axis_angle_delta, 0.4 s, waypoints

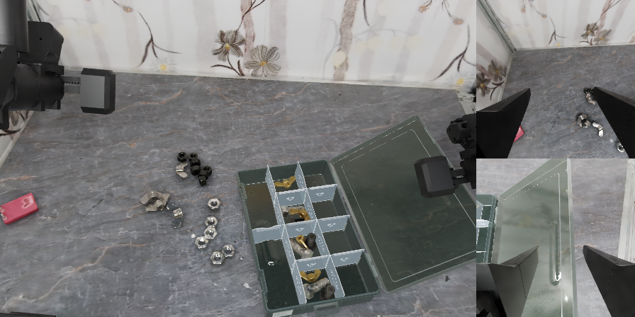R 333 -338 150, 51 9 -86, 24 -97 4, 56. L 353 304 289, 77 1 -64, -1 -100 -3, 83. Camera -120 2 701, 64 5 -76, 8 -100 0

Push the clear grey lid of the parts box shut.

right position: -0.6 1.2 -0.5; rotation: 0.97 0.23 0.03 14.3; gripper: 5.6
left rotation: 0.37 -0.84 0.39 0.1; gripper: 8.3
